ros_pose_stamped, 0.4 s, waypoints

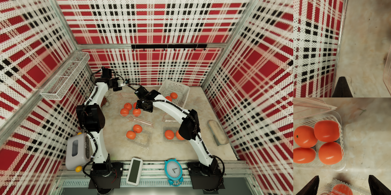R 382 80 132, 29 20 -94, -13 -96 -25, 80. L 571 258 208, 63 -36 -69, -77 -15 -62, 0. Camera -51 54 796, 64 0 -77, -1 -100 0
right_pose: {position: {x: 0.3821, y: 0.0798, z: 0.1316}, orientation: {x: -0.980, y: 0.083, z: -0.138, w: 0.115}}
right_gripper: {position: 0.0800}
left_pose: {position: {x: 0.5708, y: 0.2584, z: 0.2077}, orientation: {x: -0.654, y: 0.645, z: -0.382, w: 0.100}}
left_gripper: {position: 0.0000}

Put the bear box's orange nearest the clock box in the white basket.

right_pose: {position: {x: 0.4085, y: 0.1245, z: 0.1012}, orientation: {x: -0.963, y: 0.031, z: -0.230, w: 0.135}}
left_pose: {position: {x: 0.5709, y: 0.2588, z: 0.2076}, orientation: {x: -0.656, y: 0.644, z: -0.382, w: 0.099}}
